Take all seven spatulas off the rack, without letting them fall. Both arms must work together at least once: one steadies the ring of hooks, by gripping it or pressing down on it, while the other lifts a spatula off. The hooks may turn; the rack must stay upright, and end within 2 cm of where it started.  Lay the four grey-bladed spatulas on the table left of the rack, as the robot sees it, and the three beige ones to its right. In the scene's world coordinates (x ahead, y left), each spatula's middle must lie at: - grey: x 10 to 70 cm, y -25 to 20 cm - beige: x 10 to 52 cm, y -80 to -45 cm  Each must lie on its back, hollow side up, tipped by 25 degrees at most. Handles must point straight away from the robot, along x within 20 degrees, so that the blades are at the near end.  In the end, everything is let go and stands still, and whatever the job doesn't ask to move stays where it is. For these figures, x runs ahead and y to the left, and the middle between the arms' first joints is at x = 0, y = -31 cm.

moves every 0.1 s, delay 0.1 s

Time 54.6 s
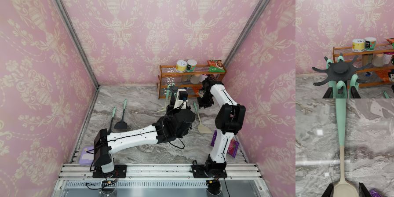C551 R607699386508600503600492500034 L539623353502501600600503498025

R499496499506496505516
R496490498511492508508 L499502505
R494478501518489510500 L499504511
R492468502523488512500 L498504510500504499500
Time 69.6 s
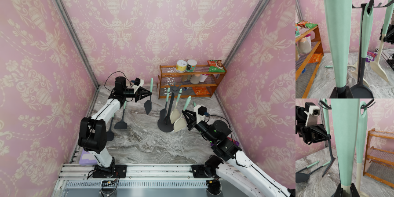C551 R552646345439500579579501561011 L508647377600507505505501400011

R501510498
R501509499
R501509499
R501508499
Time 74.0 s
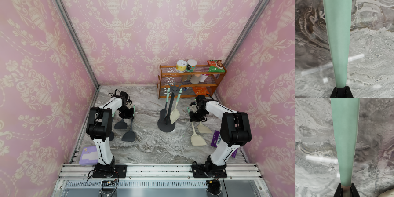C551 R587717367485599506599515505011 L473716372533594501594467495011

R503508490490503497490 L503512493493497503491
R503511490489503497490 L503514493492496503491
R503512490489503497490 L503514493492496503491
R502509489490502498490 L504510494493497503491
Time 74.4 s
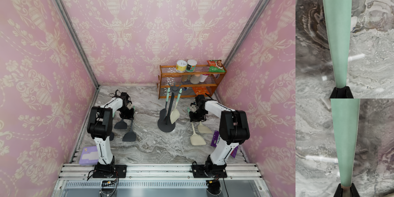C551 R588719367486599504599514503011 L473718372531595499595469499011

R502505489491501498490 L504506495495498502491
R501502489492501498490 L504504495496499501491
R501501489493501498490 L504503496496499501491
R502502488492501498490 L504503496496499501491
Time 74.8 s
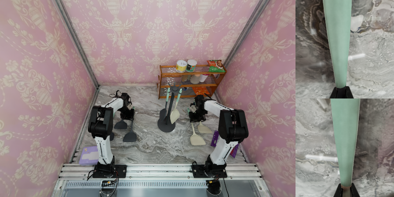C551 R588720368487599502599513502011 L473720371530595498595470501011

R501502488492501498490 L504503495496499501491
R501502489493501499490 L504502496497500501491
R501502490494500499490 L502500497
R501501493496500499490
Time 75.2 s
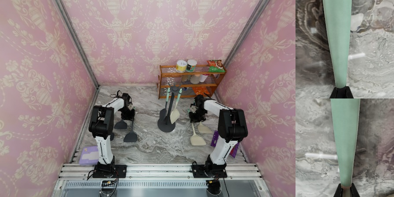C551 R588720366488599498599512500011 L474720371530595497596470502011

R500500496
hold
hold
hold
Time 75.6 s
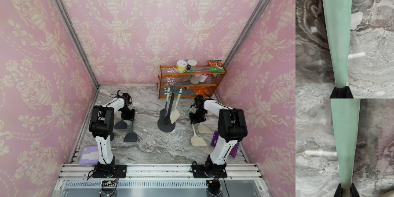C551 R589721364488599495599512500011 L474720370529596496596471502011

hold
hold
hold
R500495501501500500540 L500495501500500500540
R500491502501500500540 L500490501500500500540
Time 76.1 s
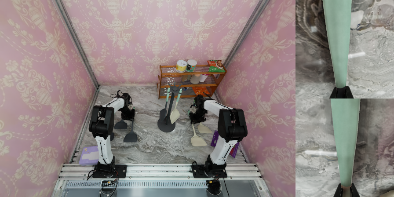C551 R589720364488599495599512500016 L474720370529596495596471502016

R500479501501500500528 L500478501500500500529
R500469500 L500469499
R500467499504499502500 L500467498503502498500
R499467498506497503500 L500468497506504496500
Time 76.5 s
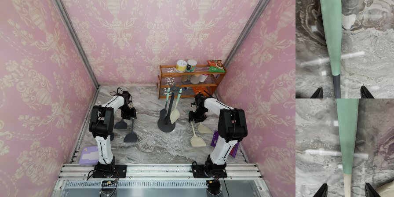C551 R589716366488599495599512500049 L474715371529596495596471502050

R498468496510494506500 L502465496511507492500
R496467497514491508500 L505461498515510489500
R494465498518490510500 L508459497518512486500
R492465496520488512500 L510460497520513485500
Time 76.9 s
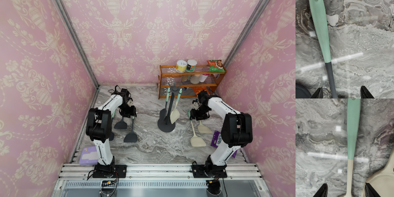C551 R588706365485599504599515504049 L475706371534594500594466494050

R489466498521487513500 L513461498522514484500
R487467500523487513500 L516460500523515484500
R485467500524486513500 L519460501524515483500
R483467500525486514500 L520460502525515483500
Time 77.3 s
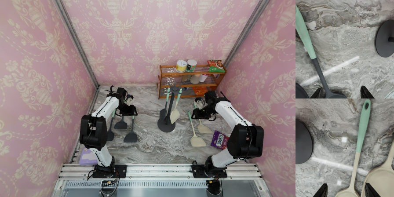C551 R587696363474595519596523516049 L479696369546588510587457477050

R483466501526486514500 L522461501525515483500
R482466501526486514500 L523460501526515483500
R481466501527486514500 L525459501526516482500
R480465501527486514500 L527459500527516482500
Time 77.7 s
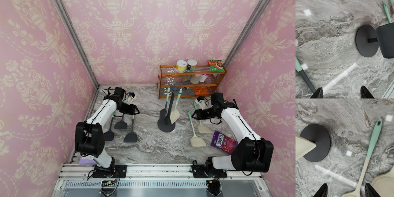C551 R583687361460585534590530531049 L484687368560578520577451459050

R479464500528486514500 L528458499527516482500
R479463500528486514500 L529458498528517482500
R479463499529486513500 L530456497528517482500
R480462499529486513500 L529455497529517482500
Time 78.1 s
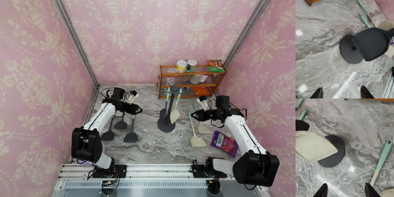C551 R579678359447571546583533545049 L490678367572564525564451441050

R480461498529485513500 L528455496529517482500
R481460497529485513500 L528455495529517482500
R481460496530484512500 L526455495529517482500
R482460494530484512500 L526455494530518482500
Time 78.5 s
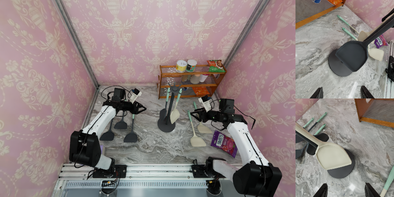C551 R574669358434553554574531560049 L498670367584548526548456425050

R482460494530484511500 L524455493530518483500
R483460493530483511500 L522456492531518483500
R484461493529483510500 L520458492531518483500
R486462493529482510500 L518462491530518483500
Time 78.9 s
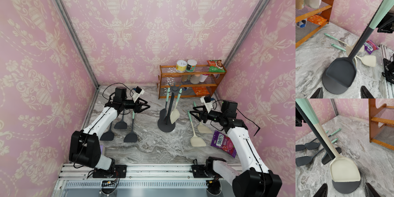C551 R570661356423533554562523575049 L505661367593531521532467411050

R488466493527483509500 L516466492528518484500
R489470493526483508500 L514473492526517486500
R491476493522485505500 L510480493522515489500
R493481495519487504500 L506484492519512491500
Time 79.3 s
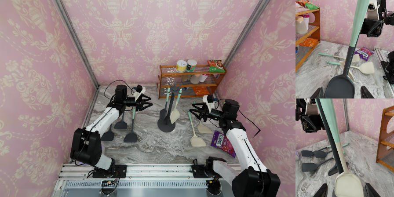C551 R567653356414515548550512586049 L509654366598515513515484402050

R495487495514491502500 L503487492514509493500
R497493495510494501500 L502490492511506495500
R498495495508496501500 L501494493508504496500
R499498495506497500500 L501497494506503497500
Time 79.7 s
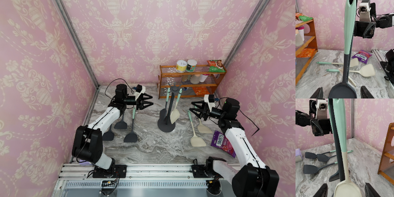C551 R565650356410508543543505590049 L511651366599508508508493401050

R499499496505498500500 L500499495505503498500
R499499496504498500500 L500499495505503498500
R500499497504499500500 L500499496504502499500
R500499497 L500499497503501499500
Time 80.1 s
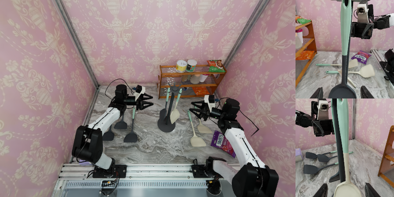C551 R565650355409507542542502591049 L511650365600507506506495400050

R500498498 L500498499
R500498498
R500498499
hold
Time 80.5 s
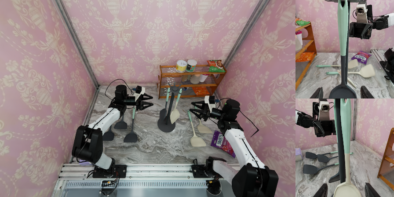C551 R565649355409506541541500591049 L511650365600506505505498400050

hold
hold
R490503505500501501482 L515502499500500499482
R480505509501503502482 L529504499500500498482
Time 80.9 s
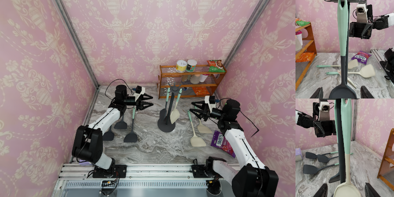C551 R565649355409505542542500591045 L511650364600506505505498400046

R480504510501504502491 L530505501500500498490
R477501516503506502500 L528507507500497497500
R478499521504508502500 L524506511500495497500
R476502523504508503500 L523504511501495497500
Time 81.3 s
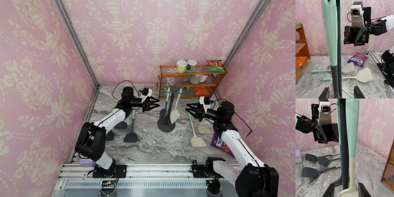C551 R558651355409504541541500591032 L521652362600504500501498400033

R480503522503508503500 L522503509501496497500
R486501520504508503500 L516501509501496498500
R489498517504507502500 L513499510501496498500
R491498515503506501500 L510498510501496499500
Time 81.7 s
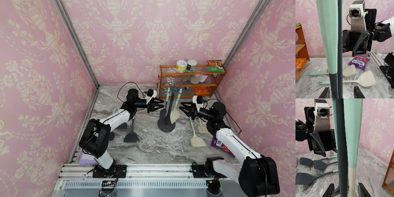C551 R551653360410501544544500590032 L528654362600502501501497400033

R492499513502505501500 L510497510501496499500
R492500512502504500500 L509495509501496499500
R492500511502503500500 L509494509502497499500
R491499511502503500500 L509493510502497498500
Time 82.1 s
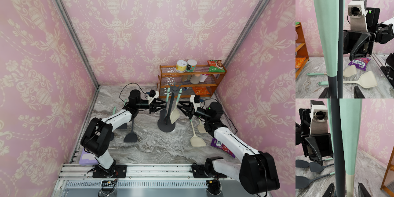C551 R549653362412500547547499588032 L530656362600503501501496400033

R492497510502503500500 L509494510502497498500
R494496509502502500500 L506494510502497499500
R497494508503502500500 L504493509502497499500
R497493507503502501500 L502491509502497499500
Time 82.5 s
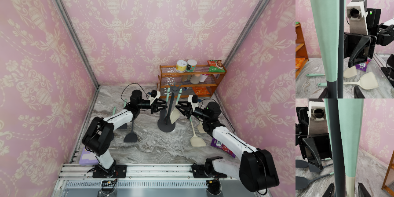C551 R547655363412501547547500588032 L532656362600502501501497400033

R497492506503502501500 L502493508502497499500
R497492506503502500500 L502494508502497499500
R498494505 L502493508502497499500
R499495504 L501495507
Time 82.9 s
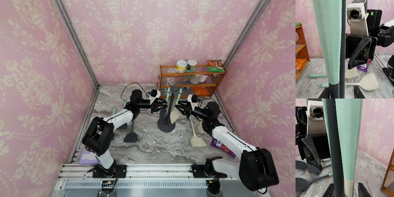C551 R546654364412500548548499588032 L533655363600502502502497400033

R500499502 L501498505
L500500502
hold
hold
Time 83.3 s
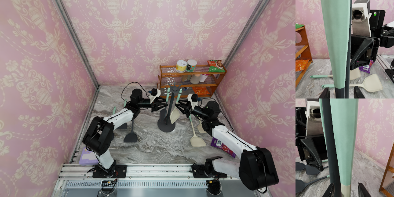C551 R546653365413499549549498587032 L533654365600501504504498400033

hold
hold
R500500499500500500468 L500499502500500500468
R500500499500500500468 L501499504500500500468
R500500499500500500488 L501500504500500500488
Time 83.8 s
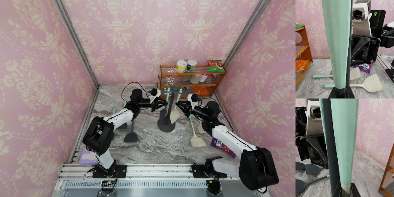C551 R546653364413499549549498587012 L533654365600501504504498400012

R500500500500500500490 L500500503500500500491
R501498499500500500490 L498497501500500500491
R502495499500500500490 L497495501500500500491
R506492499 L493491502
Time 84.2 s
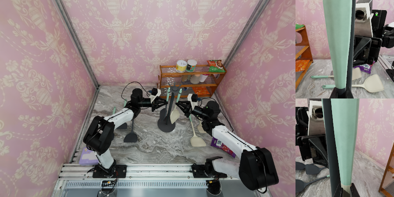C551 R546653364413500549549498587011 L533654365600501504504498400011

R511488498 L489488502
R518487496 L482487503
R524485495 L474486504
R526488494 L470485503
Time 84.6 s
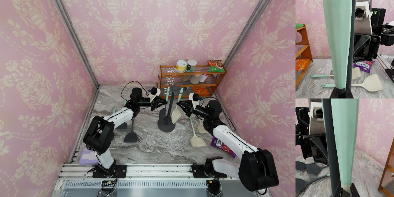C551 R549652364413500549549498587011 L532654366600502503503498400011

R525491494 L469486502
R521494493 L472488500
R515495491499497501490 L477490496
R511495491500496501490 L481493494
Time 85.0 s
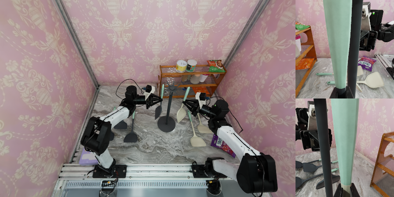C551 R557650365414500551551497586011 L525652369600501506506499400011

R510496491499497501490 L484494492
R509496492499497501490 L485495491
R509496492 L485495491
R510496493 L484495491
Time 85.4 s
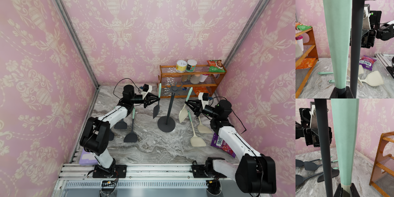C551 R560650364413500550550497586011 L521651370600501506506499400011

R507496493 L486495491
R504496494 L490496491
R502496494 L492496490
R502496495 L493496491
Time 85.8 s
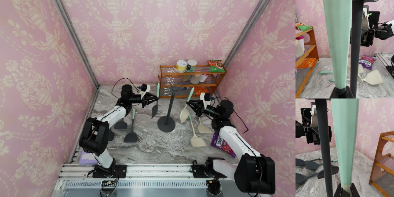C551 R562650364413500549549497587011 L519651370600501505505499400011

R502496495 L493497491
R502496495 L493496491
R502497496 L495496493
R501498498 L497497496
